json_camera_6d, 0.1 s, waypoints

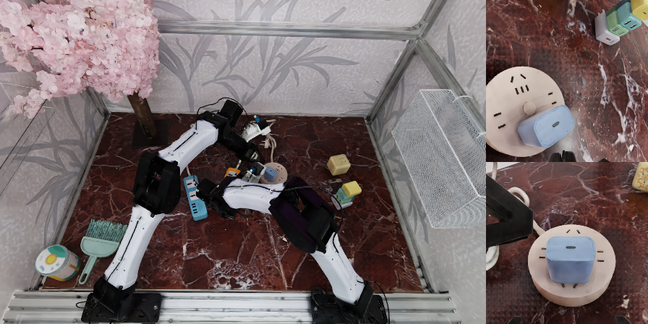R 50 71 901, 56 -32 77, 77 54 -33, 56. L 61 -7 904, 77 48 42, 30 31 -90, 0. Camera 854, 2 -57 -82
{"right": {"position": [0.050, 0.071, 0.901], "rotation": [0.307, -0.778, -0.548, 0.772, 0.540, -0.334], "gripper": 0.056}, "left": {"position": [0.061, -0.007, 0.904], "rotation": [0.561, -0.823, -0.092, 0.301, 0.306, -0.903], "gripper": 0.000}}

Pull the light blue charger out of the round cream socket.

{"right": {"position": [0.053, 0.068, 0.904], "rotation": [0.262, -0.772, -0.579, 0.772, 0.527, -0.354], "gripper": 0.056}, "left": {"position": [0.061, -0.007, 0.903], "rotation": [0.568, -0.818, -0.093, 0.296, 0.308, -0.904], "gripper": 0.000}}
